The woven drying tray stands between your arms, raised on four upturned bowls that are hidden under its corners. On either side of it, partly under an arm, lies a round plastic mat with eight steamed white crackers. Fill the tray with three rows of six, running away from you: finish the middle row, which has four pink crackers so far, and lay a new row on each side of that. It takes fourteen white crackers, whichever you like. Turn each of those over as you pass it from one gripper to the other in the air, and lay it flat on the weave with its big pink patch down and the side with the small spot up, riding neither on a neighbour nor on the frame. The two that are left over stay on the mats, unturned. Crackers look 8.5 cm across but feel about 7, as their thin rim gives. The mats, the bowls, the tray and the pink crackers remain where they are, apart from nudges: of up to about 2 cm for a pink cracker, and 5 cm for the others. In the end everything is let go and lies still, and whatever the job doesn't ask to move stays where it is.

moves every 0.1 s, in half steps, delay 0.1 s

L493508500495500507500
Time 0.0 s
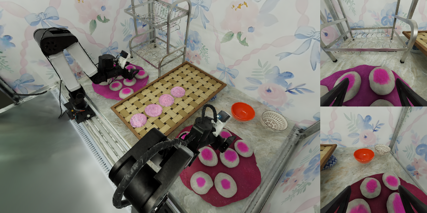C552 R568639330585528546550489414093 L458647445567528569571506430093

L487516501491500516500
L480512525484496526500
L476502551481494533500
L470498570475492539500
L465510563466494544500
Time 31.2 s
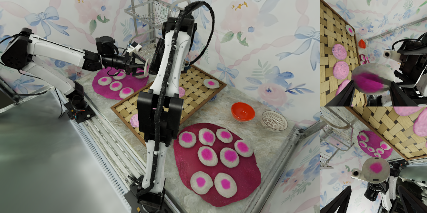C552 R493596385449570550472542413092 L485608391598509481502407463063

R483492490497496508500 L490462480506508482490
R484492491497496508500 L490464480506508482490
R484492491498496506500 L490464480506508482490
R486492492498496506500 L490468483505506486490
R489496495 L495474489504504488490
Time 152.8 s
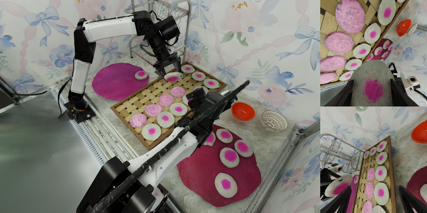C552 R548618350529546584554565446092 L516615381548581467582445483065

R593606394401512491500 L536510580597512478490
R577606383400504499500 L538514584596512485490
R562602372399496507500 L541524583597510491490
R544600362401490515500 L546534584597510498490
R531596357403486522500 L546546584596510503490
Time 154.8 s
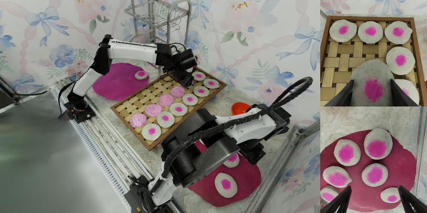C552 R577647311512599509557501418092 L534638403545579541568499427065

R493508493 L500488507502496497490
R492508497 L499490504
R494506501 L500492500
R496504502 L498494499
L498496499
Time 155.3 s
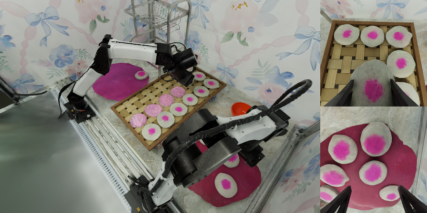C552 R576648309510599507557500418092 L534637404545578543569500428065

hold
hold
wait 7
R500512500507500505500 L511504513501498498490
R496524499513498509500 L523510526501496496490
R493540503516498516500 L535524537501492496490
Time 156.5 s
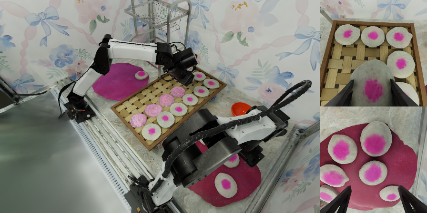C552 R575649309509599508556502417092 L535634405547577544570498429065

R494548505518496520500 L540556543500492500490
R496552509513496519500 L532598535500494510490
R495552511509494519500 L521622522500496517490
R495540511505494513500 L513610509500498517490
R497528510505496511500 L510584503499500512490
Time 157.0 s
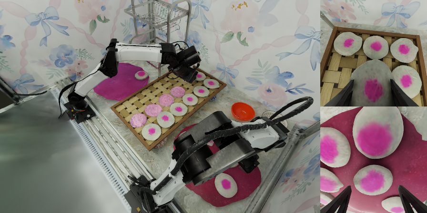C552 R574660308496599512555512417092 L541642412545577546574498432065

R501512508504496505500 L506558499499500509490
R501504508505496503500 L504546498500500507490
R504498508 L505544496500500507490
R504496508 L502550497500500507490
R504496508 L501552496500502510490
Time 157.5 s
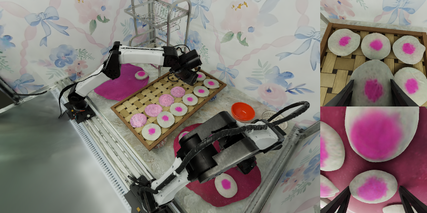C552 R574663308494599511555513417092 L542643412545577546574498432065

R504496508 L500554497500500510490
R504496508 L500554497500502510490
R504494508 L500552497500502510490
R503496507 L500546497499500509490
R501496506 L500532497
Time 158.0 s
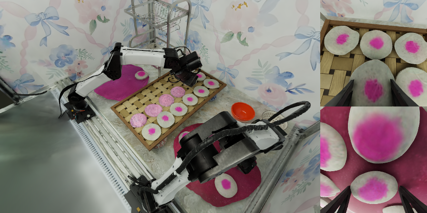C552 R574662309494599513556514418092 L541648412542578546574500432065

R500496503 L498512499
R500496503
hold
hold
hold
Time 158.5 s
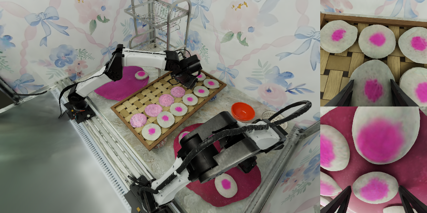C552 R574662310493599514556515419092 L541650412541579546574501432065

hold
R500500497498502499462 L500500500500500500514
R500500497498502499462 L500500500500500500513
R500500497498502499480 L500500500500500500509
R498500499498502499488
R500500497498502499488
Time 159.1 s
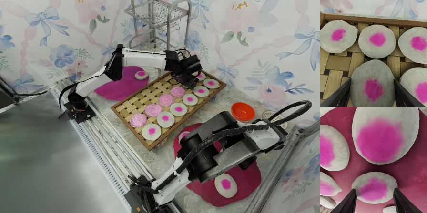C552 R575662310494599514556515419066 L541650412541579546574500433076

R500500497498502499488
R503470502503500490490 L498466489495500494500
R507438510507500480490 L496434478488502486500
R523384546525506459490 L479390460467498477500
R537336583541512439490 L462346446449496468500
R525324616558516436490 L451322435434492465500
R508334636568516443490 L444326428426490466500
R486358643576514459490 L434362428420490477500
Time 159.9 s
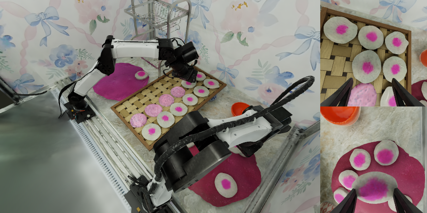C552 R576637322525591534557515419066 L537629404553581525573471439076

R475370645584512469490 L426404425417492490500
R459372640588508480490 L424426421415492498500
R447362636595506484490 L422426417413492502500
R429358626596498493490 L423418415414492503500
R416358617599494499490 L421408414413492504500
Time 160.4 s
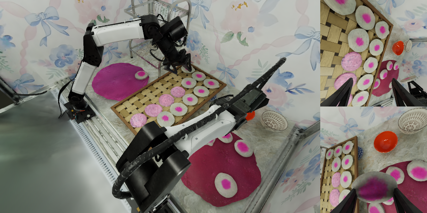C552 R564621346535565568555544429066 L525615393556582490576444467076

R399364600596486507490 L421408414414492507500
R387368586594480513490 L421412414413494512500
R369372566589474520490 L423418415414496517500
R358372551587468523490 L423420415416496521500
R347384531579462524490 L428426419419498523500
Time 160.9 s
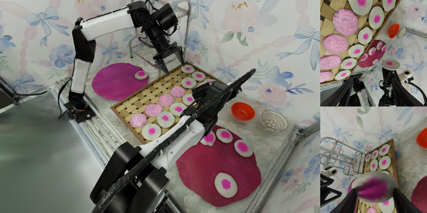C552 R541610360519532593551578463066 L515603381552573456582443502076

R342396515573458525490 L431428421423500526500
R358426499555460520490 L442438434438502522500
R378450489540464516490 L451450445452504520500
R413458487530474507490 L462464450468506514500
R434462490523480502490 L469474451479508509500
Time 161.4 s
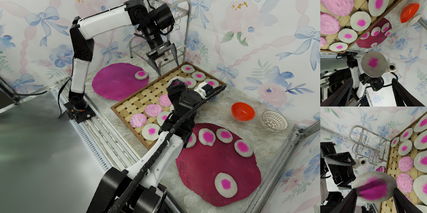C552 R515607361494512599540591492066 L508598372544562435589459520076

R460458494520488497490 L475476463485508504500
R476458495519494494490 L478478469489508502500
R486458495517496493490 L480478476490506500500
R491460496517496493490 L481480482491506499500
R491462496517498493490 L481480482491504499500
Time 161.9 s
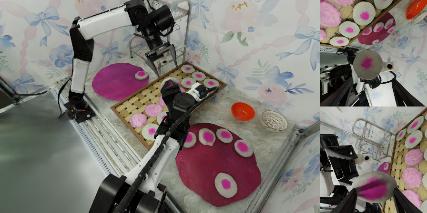C552 R511606360490510599539592495066 L507597370542561433590461520076

R491462496517498493490 L481480482491504499500
R492466497515498493490 L484476484494504498500
R496474499511498495490 L489472487496504495500
R498486499507498497490 L493478493
R497494500 L494486498
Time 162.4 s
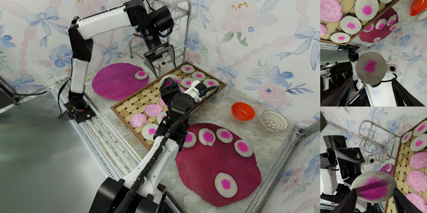C552 R510602360489503599542591502066 L505596368540559429591462520076

L497492500
hold
R500506500
R500506500
R500506500 L502504501
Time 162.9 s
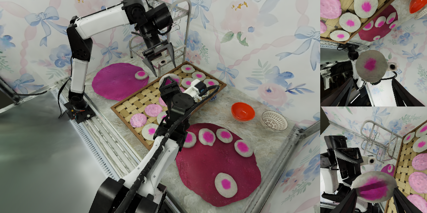C552 R510601360489502599542591503066 L505594367540558429590462520076

R502506501 L503504502
R502504501 L503504502
R502504501 L503504502
R502504501 L503508502
R502504501 L502508501
R502504501 L503508502
R502504501 L511520488500502503516
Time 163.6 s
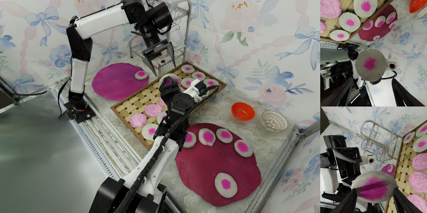C552 R510601360489502599542591503066 L505594367541558429590461520076

R502504501 L517530476500504507516
R502504501 L525546461500508510508
L533562454500510514500
L533560464501508513500
L526548477502504511500
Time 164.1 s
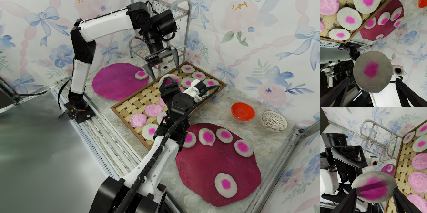C552 R510601360489502599542591503066 L508600360533559426593465514091

L517530490503500507500
L512518497
L508516499
L510516500
L509516501
L509516501
L509516501
L509516501
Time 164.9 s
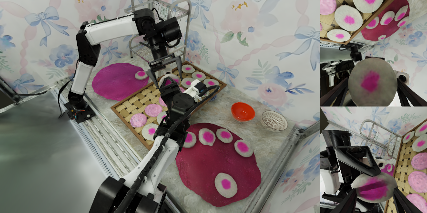C552 R510602360489502599542591503066 L509602358531560426593467513091

L509514501
L506514502
L504512501
L502508501
hold
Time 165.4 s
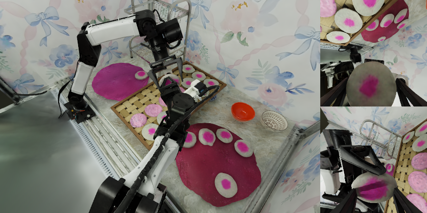C552 R510602360489502599542591503066 L510604358532561427594468514091

hold
hold
L498502499499502502462
L500502500499502502462
L500500500499502502480
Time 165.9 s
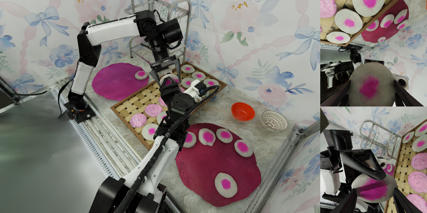C552 R510602360489502599541591502066 L510604358531561427594469514068

L500498500500500500486
L500498500498500499487
R498498499 L500496500498500499487
R498498499
R497498500
R497498500
R498498499
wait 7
R497496500
R497498500
hold
R499494494501502498527 L500496507502500497490
